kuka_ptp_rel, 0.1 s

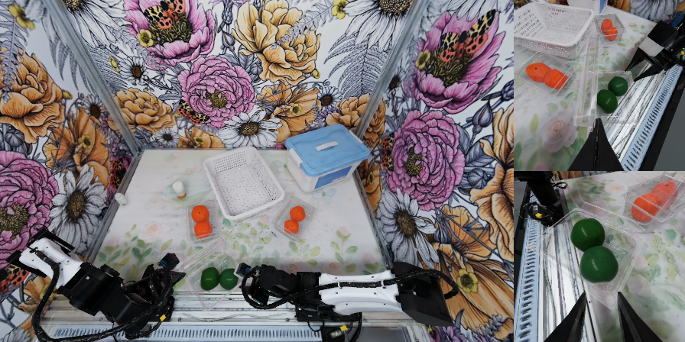R joints 79 54 12 4 6 6, 71 -36 63, 26 75 -61, 94 -33 0, 41. L joints -114 28 36 -69 -45 -53, 61 152 162, 50 -59 -63, -76 -65 0, 0. Camera -123 -68 867, 64 -1 -76, 0 -100 1

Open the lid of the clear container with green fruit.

R: PTP_REL {A1 -0.08, A2 -0.08, A3 0.06, A4 -0.13, A5 -0.06, A6 -0.05}
R: GRIP(39.8)
L: PTP_REL {A1 0.86, A2 -0.69, A3 -0.17, A4 0.23, A5 0.42, A6 1.11}
